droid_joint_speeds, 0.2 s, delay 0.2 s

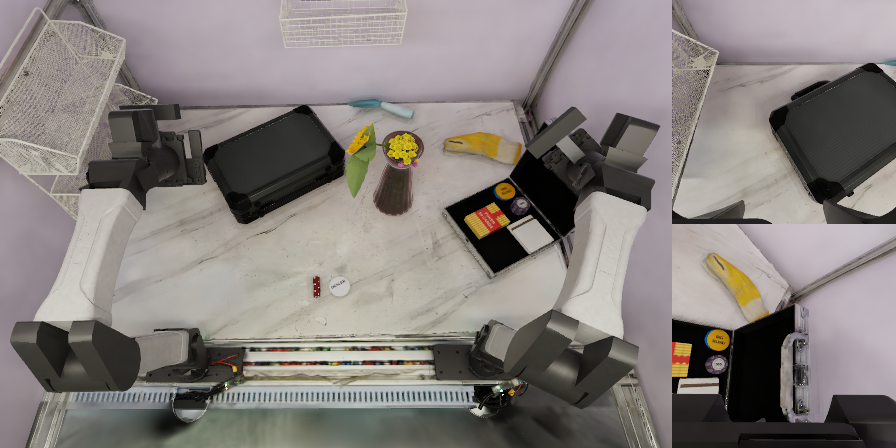R joints -28 70 71 -41 -8 -64, 302 -480 260, 74 -23 -63, 34 -67 66, 28. L joints 0 73 72 -41 -1 0, 339 308 230, 74 2 -67, 2 -100 -1, 74. Camera -144 -16 887, 48 2 -88, -1 -100 -2

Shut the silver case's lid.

[0.02, 0.07, -0.03, 0.11, 0.01, 0.01, 0.62, 0.00, 0.00, 0.00, 0.00, 0.00, 0.00, 0.00]
